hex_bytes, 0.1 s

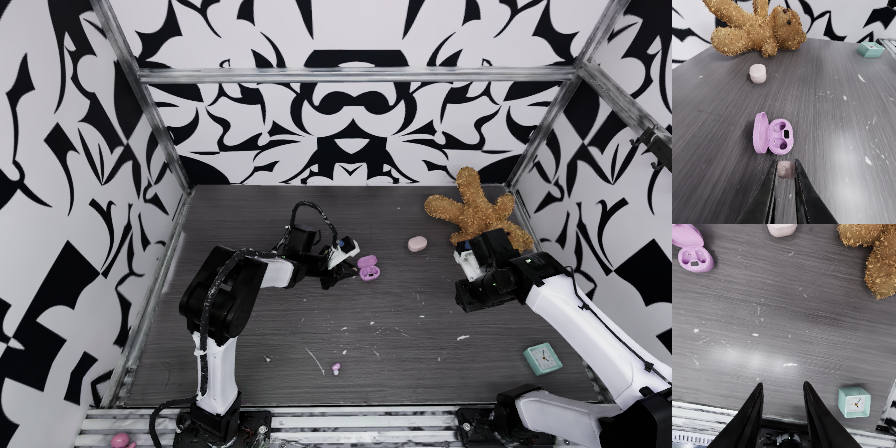R 310 728 359, -4 96 28, 97 -2 23, 40. L 51 818 485, 85 49 19, 23 -3 -97, 19. Camera 879, 1 78 62, 100 -1 0

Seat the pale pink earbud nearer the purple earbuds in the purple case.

80080080080080080093B8067FE81E8058057F5D25
